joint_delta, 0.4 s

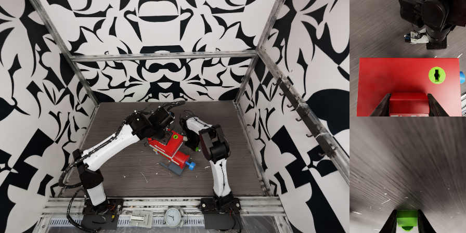R joints 22 123 89 -69 10 -35, 327 -202 14, -16 -24 -96, 84 -54 0, 25. L joints -54 106 116 -73 -10 -18, 272 -27 253, 39 -24 -89, -54 -84 -1, 46. Camera -133 -87 921, 62 1 -78, 0 -100 -2

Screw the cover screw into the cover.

R500500500500500500475 L497477464530501501454
